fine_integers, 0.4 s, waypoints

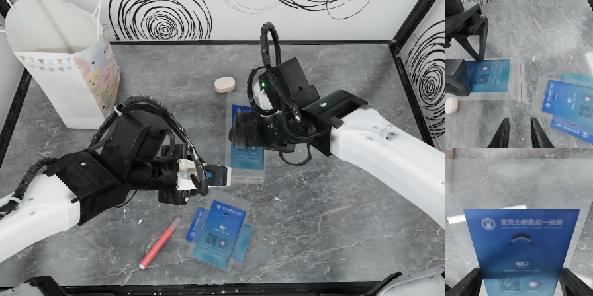R 331 -67 151, 34 39 -86, 12 -92 -37, 79. L 235 22 168, 25 -71 -66, -92 3 -38, 23. Camera 3 1 721, 47 -1 -88, 0 -100 1
33069,-6652,15129,-26939,-700,-5016,7886,23535,2188,16815,16680,-20352,11135,2342

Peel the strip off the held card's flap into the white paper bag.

33076,-6667,15123,-26941,-695,-5016,6484,24029,768,14892,15233,-22262,12770,2400
